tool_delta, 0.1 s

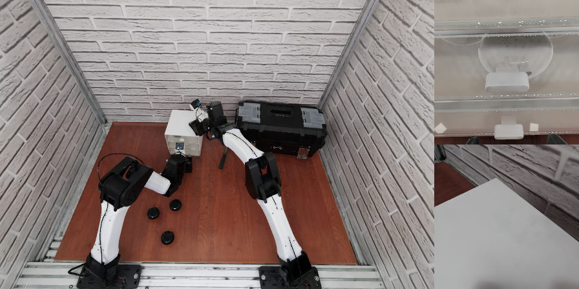R -93 727 722, -63 46 62, 70 -1 72, 44. L -149 859 619, 6 39 92, 100 1 -7, 46. Camera 884, 1 78 63, 100 -1 0

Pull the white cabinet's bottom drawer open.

R495499501501497500499 L509500508499501499499
